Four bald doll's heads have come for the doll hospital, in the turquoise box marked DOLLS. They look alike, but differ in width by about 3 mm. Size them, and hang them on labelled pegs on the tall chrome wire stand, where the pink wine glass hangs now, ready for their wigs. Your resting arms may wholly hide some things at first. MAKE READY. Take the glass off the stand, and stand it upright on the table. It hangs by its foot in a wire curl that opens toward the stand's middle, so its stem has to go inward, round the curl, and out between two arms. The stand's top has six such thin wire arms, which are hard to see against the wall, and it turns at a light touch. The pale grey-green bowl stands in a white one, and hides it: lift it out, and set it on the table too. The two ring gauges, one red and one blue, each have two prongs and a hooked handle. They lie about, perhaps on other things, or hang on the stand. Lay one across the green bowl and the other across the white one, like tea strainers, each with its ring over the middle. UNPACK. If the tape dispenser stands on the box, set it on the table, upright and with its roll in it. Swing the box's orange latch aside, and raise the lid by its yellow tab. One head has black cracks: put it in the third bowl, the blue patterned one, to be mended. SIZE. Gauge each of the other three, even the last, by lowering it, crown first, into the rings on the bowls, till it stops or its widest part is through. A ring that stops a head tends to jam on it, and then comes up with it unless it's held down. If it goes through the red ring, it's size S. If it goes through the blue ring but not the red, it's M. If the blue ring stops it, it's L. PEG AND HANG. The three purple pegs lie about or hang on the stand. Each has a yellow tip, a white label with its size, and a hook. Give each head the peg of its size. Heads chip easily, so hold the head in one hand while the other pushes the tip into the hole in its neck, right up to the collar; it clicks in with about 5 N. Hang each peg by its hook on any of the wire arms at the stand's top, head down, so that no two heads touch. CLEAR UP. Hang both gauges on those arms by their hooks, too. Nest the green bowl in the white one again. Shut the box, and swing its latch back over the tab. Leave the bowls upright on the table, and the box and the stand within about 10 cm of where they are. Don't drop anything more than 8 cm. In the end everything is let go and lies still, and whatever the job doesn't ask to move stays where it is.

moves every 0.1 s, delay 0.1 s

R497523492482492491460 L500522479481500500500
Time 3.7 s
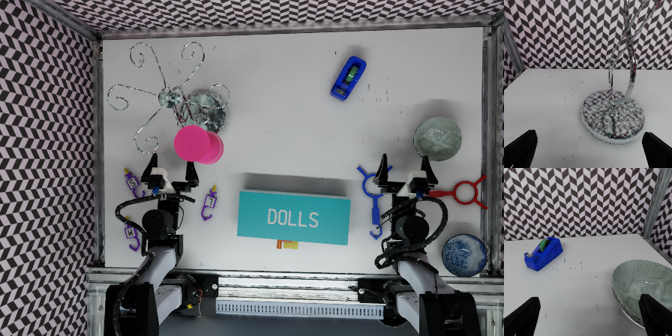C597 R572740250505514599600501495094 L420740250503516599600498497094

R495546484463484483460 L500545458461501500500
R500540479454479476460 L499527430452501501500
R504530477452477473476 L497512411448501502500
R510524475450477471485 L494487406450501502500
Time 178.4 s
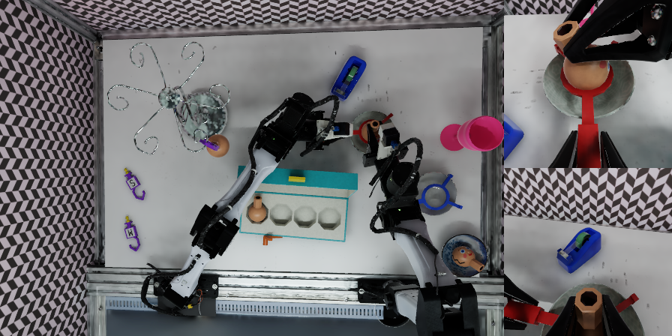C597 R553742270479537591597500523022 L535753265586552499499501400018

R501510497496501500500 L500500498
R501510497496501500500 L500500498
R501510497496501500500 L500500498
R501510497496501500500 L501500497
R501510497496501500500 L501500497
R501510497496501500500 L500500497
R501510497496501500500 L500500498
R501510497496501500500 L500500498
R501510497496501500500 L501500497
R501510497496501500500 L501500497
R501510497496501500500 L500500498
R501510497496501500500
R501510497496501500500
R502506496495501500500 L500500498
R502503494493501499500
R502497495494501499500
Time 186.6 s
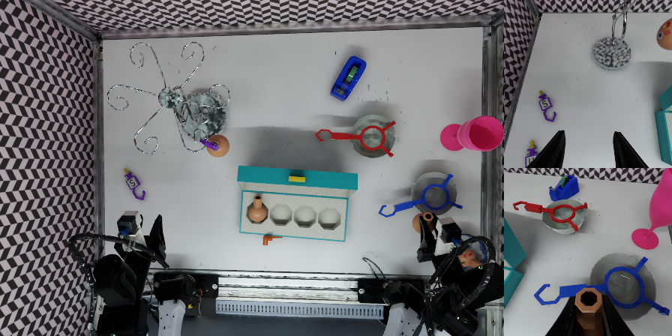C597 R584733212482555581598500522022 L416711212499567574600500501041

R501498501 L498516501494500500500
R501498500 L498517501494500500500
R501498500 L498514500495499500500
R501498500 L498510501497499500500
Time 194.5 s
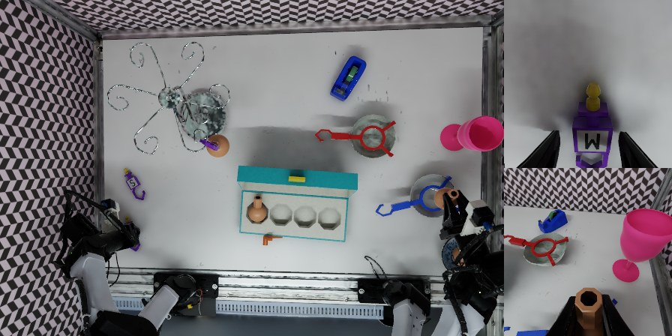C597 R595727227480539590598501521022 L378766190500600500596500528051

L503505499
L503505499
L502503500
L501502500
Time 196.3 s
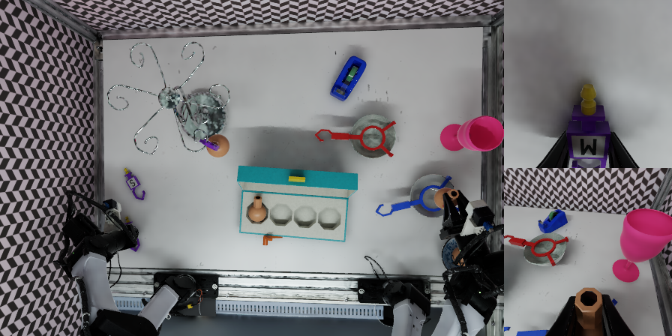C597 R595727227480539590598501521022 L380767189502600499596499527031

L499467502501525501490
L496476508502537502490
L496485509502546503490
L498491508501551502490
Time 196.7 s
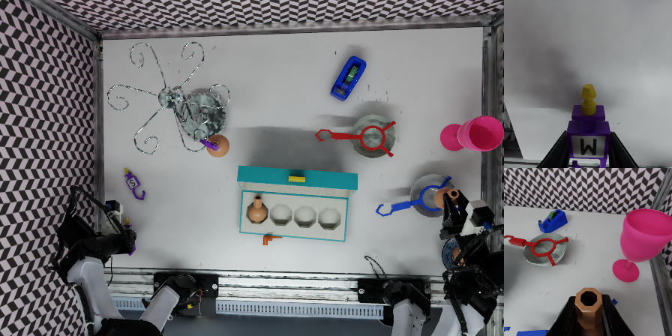C597 R595727227480539590598501521022 L380761189502600498600498505031

L498492507501553502490
L495492509502552503490
L493492511502551505490
L491500513503544505490
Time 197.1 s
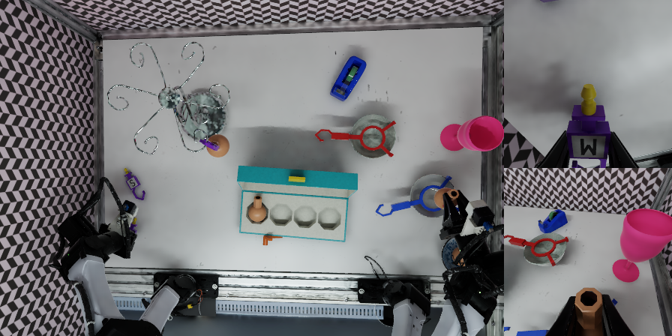C597 R595727227480539590598501521022 L381760190501600499588498453031

L490508514503536506490
L494514507501522503490
L501520499498510500490
L501514498498504499490
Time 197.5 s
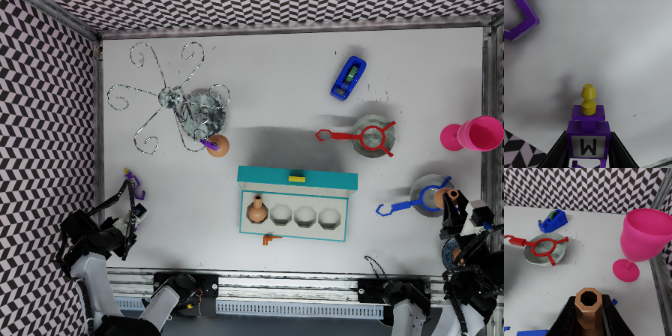C597 R595727227480539590598501521022 L380763192499600501574501432031

L499506500
L496500503
L497499502
L497499501
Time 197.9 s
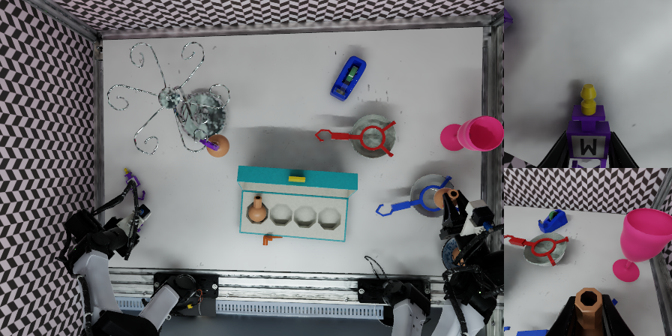C597 R595727227480539590598501521022 L381766192500600500573500431031

L498499501
L498499501
L498499501
L498499501
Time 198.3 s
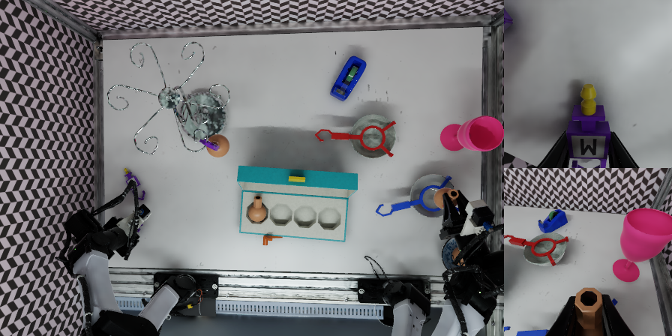C597 R595727227480539590598501521022 L381766192500600500572500431031

L498498501
L498498501
L498498501
hold
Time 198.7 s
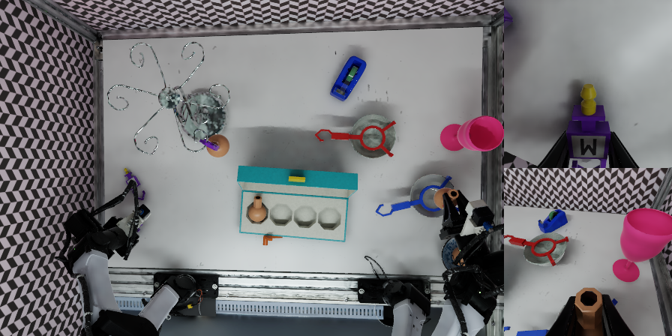C597 R595727227480539590598501521022 L380766192500600499572500430031

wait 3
L500502500
L500504501
L503503497498500499521
L507502494497500498521
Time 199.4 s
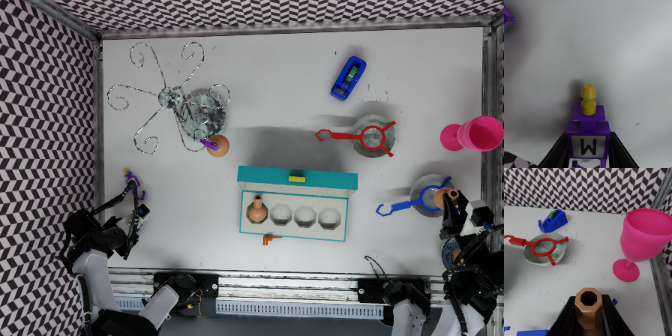C597 R595727227480539590598501521022 L380766192500600499572499430032

L508487492497497498519
L508474491496494497500
L504466495498483501500
L500464500500473505500
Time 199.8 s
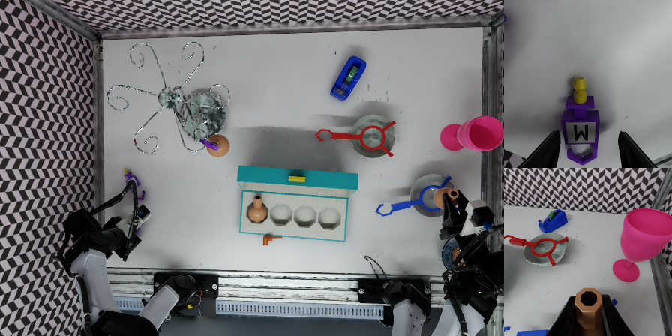C597 R595727227480539590598501521022 L381763191502600496573496432051

L503477500500459507500
L505488501501448508500
L507495500500443508500
L508497499500440508500
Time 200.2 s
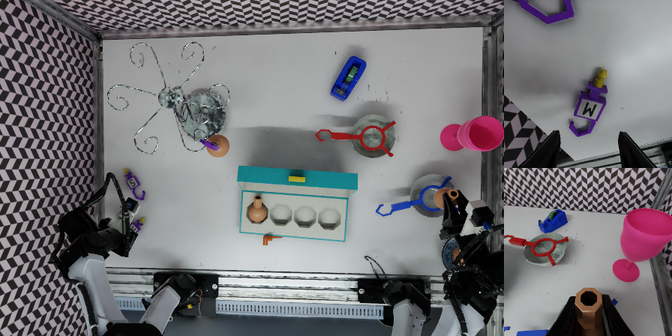C597 R595727227480539590598501521022 L381756193496600497592503461051

L510499497500440508500
L511499496500440508500
L511499496500440508500
L511499495500440508500
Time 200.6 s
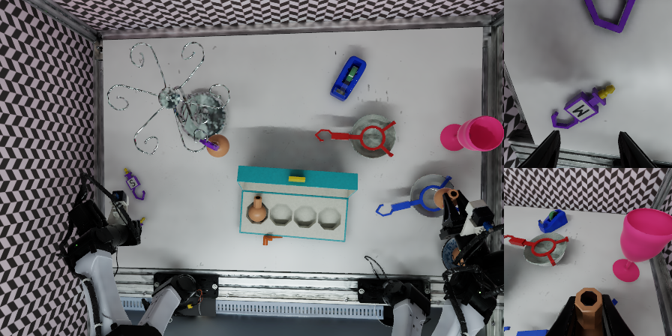C597 R595727227480539590598501521022 L384755194492599493599509512051

L510499496500440508500
L510499497499440508500
L509499498499440508500
L508499500499441509500
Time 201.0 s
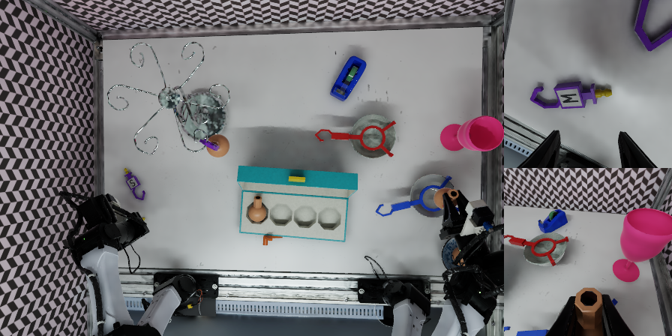C597 R595727227480539590598501521022 L389755195491599487578515561051

L505499500500442509500
L503499500501442509500
L499499500502442510500
L497499500503443510500
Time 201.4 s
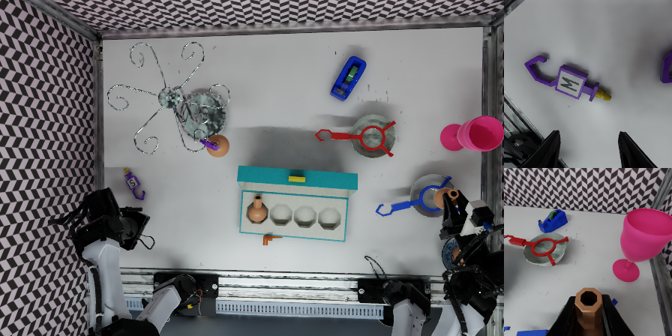C597 R595727227480539590598501521022 L391755196492598484535518592051

L493499499505444510500
L489499498506444510500
L485500497508445511500
L481499497509445512500
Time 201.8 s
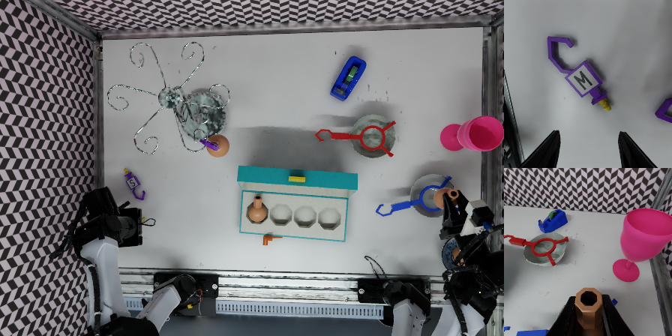C597 R595727227480539590598501521022 L389755196493598484483515598051

L481499496509450512500
L481498494509454511500
L486498492506467509500
L490499491503477506500
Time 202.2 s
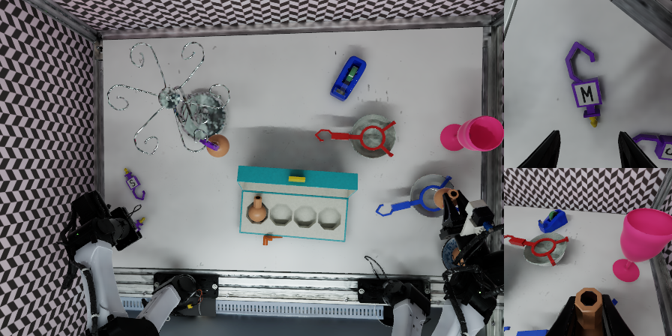C597 R595727227480539590598501521022 L384754196491599488440504580051

L495500491501487504500
L497501492500492503500
L498501492499495503500
L498500493499496503500
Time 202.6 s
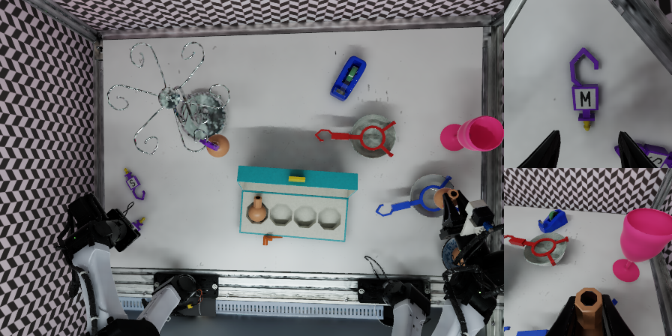C597 R595727227480539590598501521022 L383754196490599489431501572051

L498500493499497503500
L498500494499498502500
L498500496
L499500498
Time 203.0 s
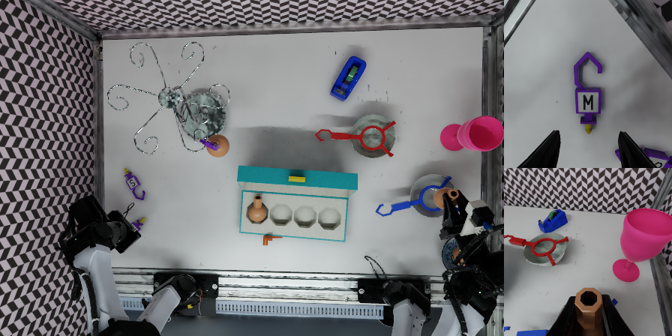C597 R595727227480539590598501521022 L383754194488599488429500570051

hold
hold
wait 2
L495510503502500502500
L490521506503501503500
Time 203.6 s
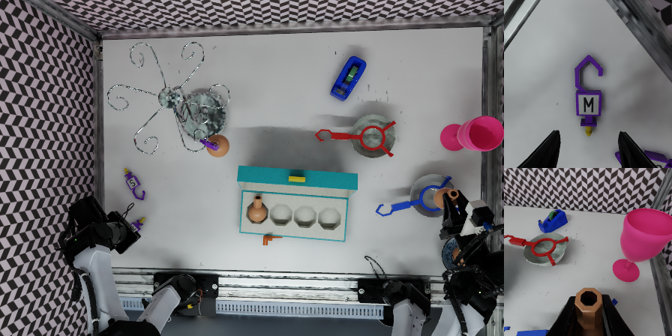C597 R595727227480539590598501521022 L382755194488598488429500570051

L490529503502500503500
L490531502
L495529498498501500500
L499524494496501498500
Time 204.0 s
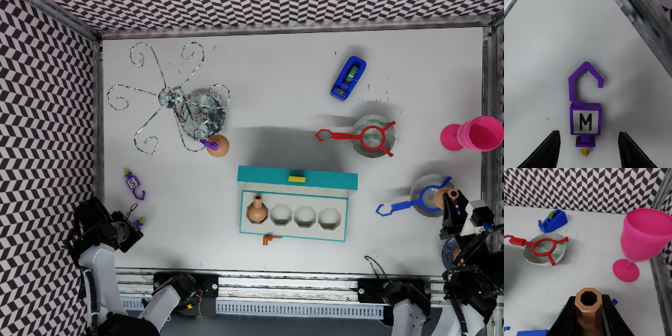C597 R595727227480539590598501521022 L381762193486598489427498569051

L499515496497501498500
L499509498
L499505500
L500505500
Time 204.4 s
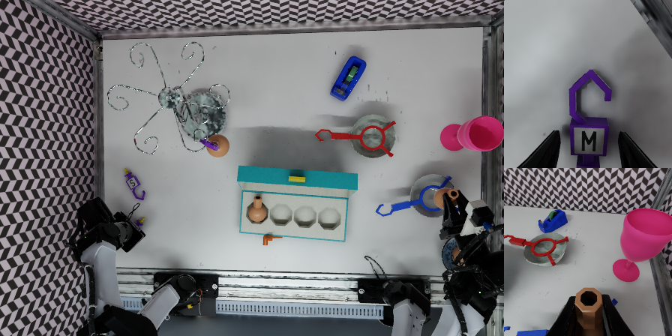C597 R595727227480539590598501521022 L381766192487598487427499568051

L500505499498502498500
L501505499498502498500
L501504499
hold
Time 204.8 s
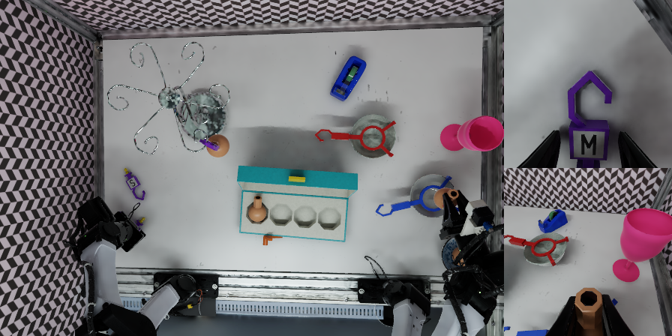C597 R595727227480539590598501521022 L381767192487598486428500569051

hold
L500500500500500500460
L500500500500500500460
L500500500500500500467
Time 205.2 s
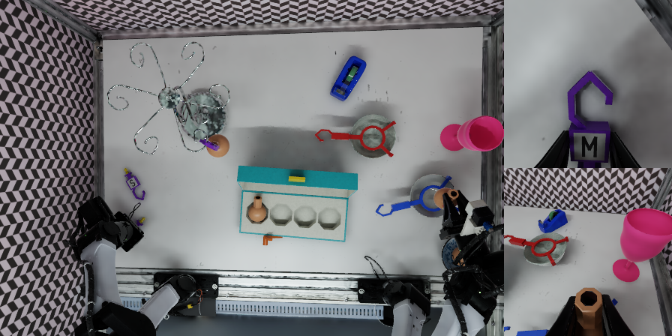C597 R595727227480539590598501521022 L381767192488598486428501570032

L500500500500500500469
L500500500500500500469
L500500500500499500469
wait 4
R483497496500492503500 L504486497499501498490
R466495491501484506500 L508473493497502496490
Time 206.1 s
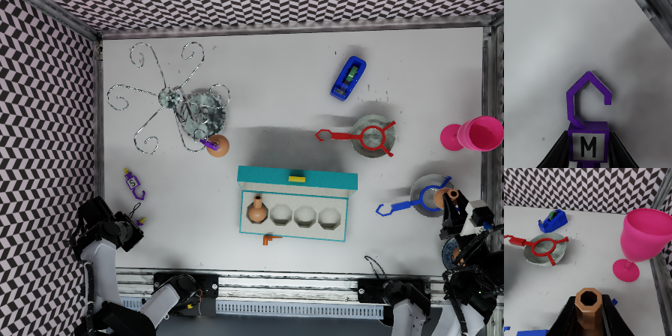C597 R595727227480539590598501522022 L381767191488598486428501570031

R444488486504475509500 L514461502506510501490
R430481484507469511500 L519454512516518506490
R420474484509464511500 L532452516525527511490
R418473483510463512500 L543455517529533513490
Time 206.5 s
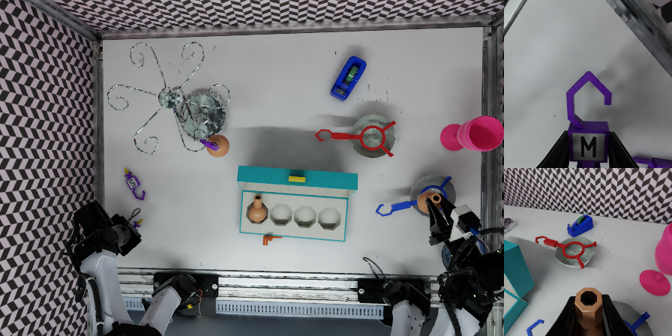C597 R581723224459533585591506542022 L383756193482598496435491576031

R418473483510463511500 L547458515530535514490
R419473483510464511500 L544456518531534516490
R420471484511465511500 L542454520532534517490
R421469484511466511500 L541452522533533519490
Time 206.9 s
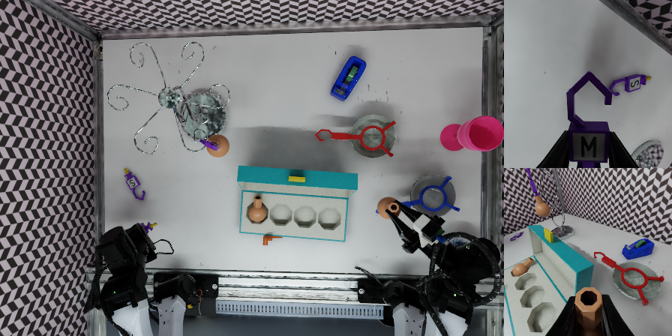C597 R554716219426520564566507575022 L398742197472589535469457585031

R422467485512467511500 L540449523535533520490
R423465486513468512500 L540445525536532520490
R423470494512471511500 L544441525538533519490
R424475501510473511500 L548438524540535519490
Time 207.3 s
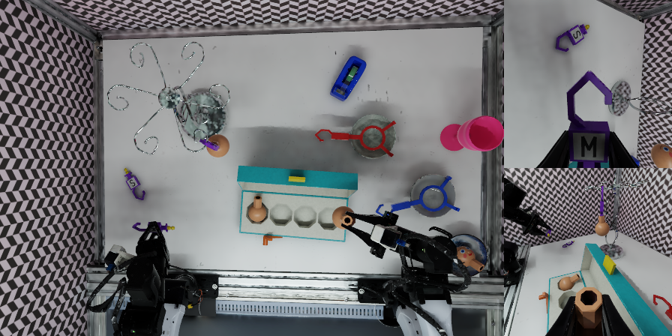C597 R527709212405506529530505595022 L414728203480566572511428569031

R425477514508479509500 L555434521543538517490
R426472524510483509500 L559430518544540515490
R427471530510485508500 L561426514546541515490
R428479533507486507500 L564422509549542515490
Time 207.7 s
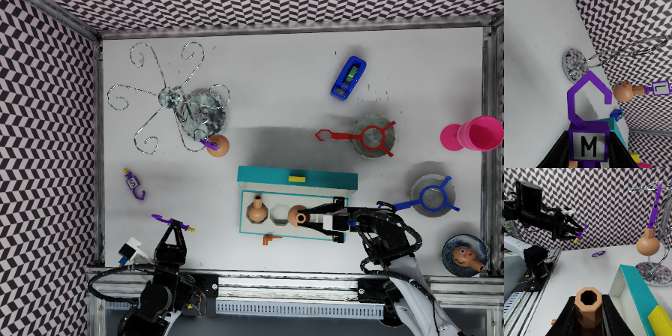C597 R501709214400500499499506600022 L431716208508537593546416529031

R436485531504489505500 L564419503551543515490
R443489527502490504500 L564416497553544515490
R457491519502493503500 L562417494554544515490
R467492515502496503500 L560421491554544516490
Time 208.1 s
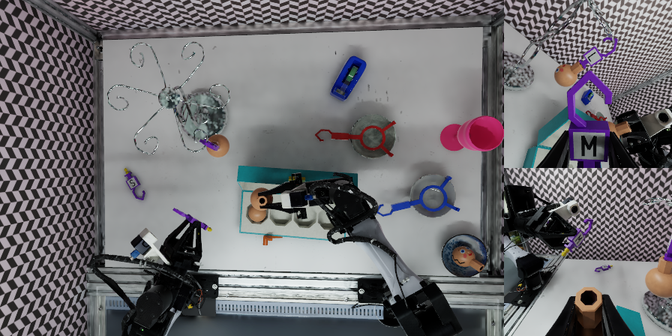C597 R480706224401496485485501599022 L447702212540507591560422480031

R481495509501498502500 L558429488553545517490
R489497506 L556434484553546518490
R494497504 L550440485553546518490
R495498503 L545441486553546518490
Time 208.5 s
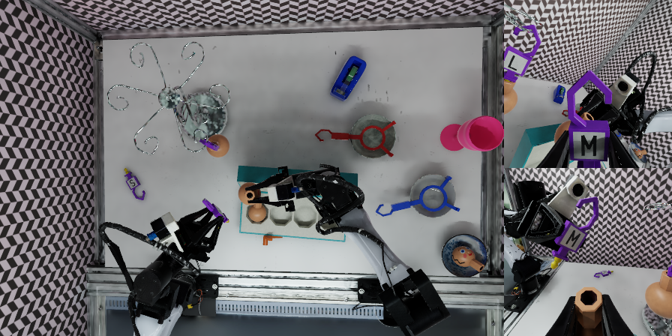C597 R475705226402495481481500598022 L462694219572494569554443438031

R495498503 L539448490551544517490
R495498504 L534458493548543518490
R495498503 L528465494544537515490
R496499502 L523474498538532512490
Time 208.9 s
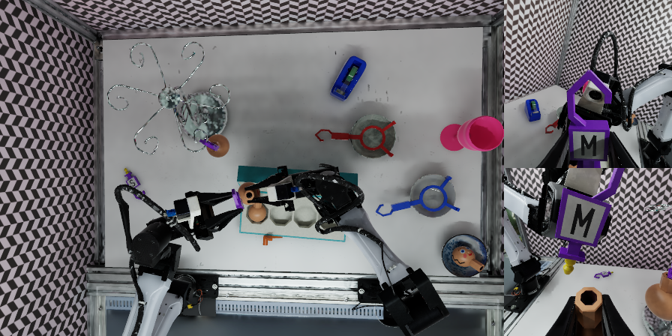C597 R475704226402495481481500598022 L474686226594492533530474408031

R498500501 L515488496527521507490
L509498497517512503490
L504500492511506501490
R500500502 L502495491510504500490
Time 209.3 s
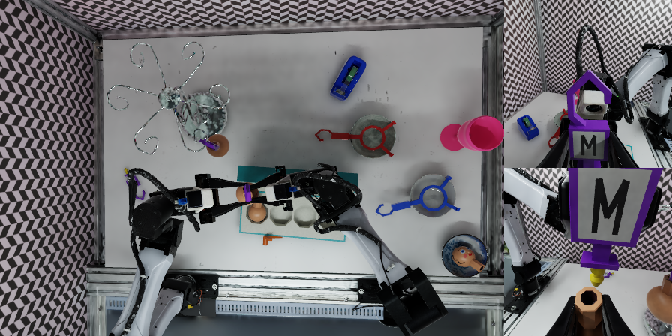C597 R474704226402495480480500598022 L479685229599495514514492401031

L502492490510504499490
L502492490509504499490
L502492491508503499490
L502494492507503500490
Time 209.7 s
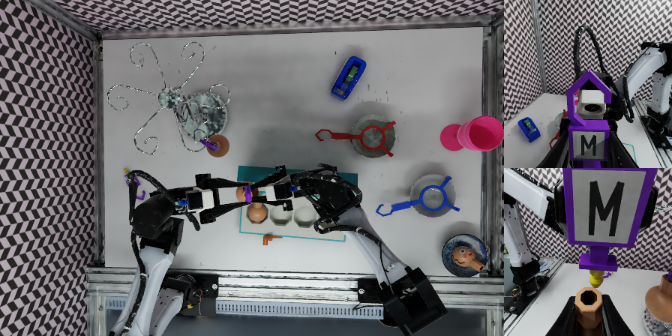C597 R474704226402494481481500598022 L479685229599495513513495401031

L501495493506502500490
L501496494505502500490
L501496495503501500490
L501496496
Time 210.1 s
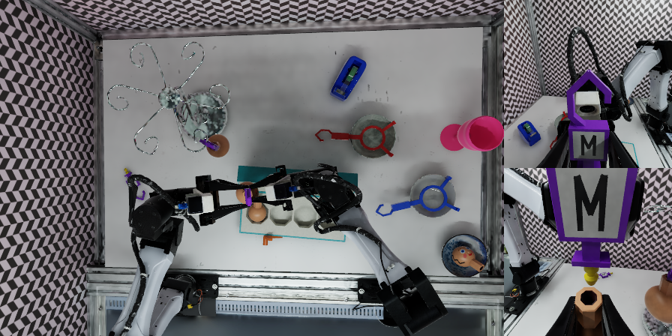C597 R474704226402494481481500598022 L479684228599494511511499401031

L500497498
L500497498
L499498499
hold
